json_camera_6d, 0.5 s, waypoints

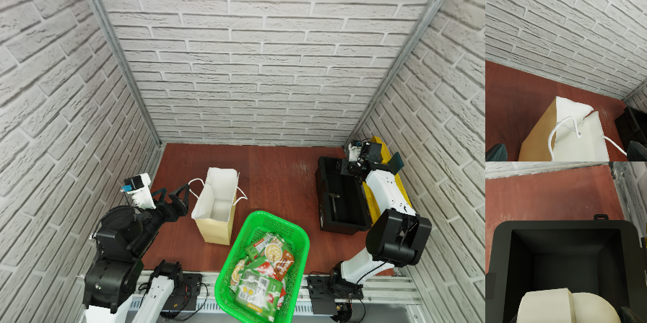R 467 24 888, 10 -3 99, 99 12 -9, 61. L -199 84 568, 27 -60 76, 88 -18 -45, 88. Camera 890, 2 -63 -78
{"right": {"position": [0.467, 0.024, 0.888], "rotation": [0.116, -0.992, -0.045, 0.988, 0.120, -0.094], "gripper": 0.061}, "left": {"position": [-0.199, 0.084, 0.568], "rotation": [-0.401, -0.782, -0.477, 0.877, -0.177, -0.447], "gripper": 0.088}}

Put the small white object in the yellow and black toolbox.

{"right": {"position": [0.464, 0.092, 0.972], "rotation": [0.116, -0.992, -0.054, 0.988, 0.121, -0.093], "gripper": 0.020}, "left": {"position": [-0.199, 0.083, 0.568], "rotation": [-0.401, -0.782, -0.477, 0.877, -0.177, -0.447], "gripper": 0.088}}
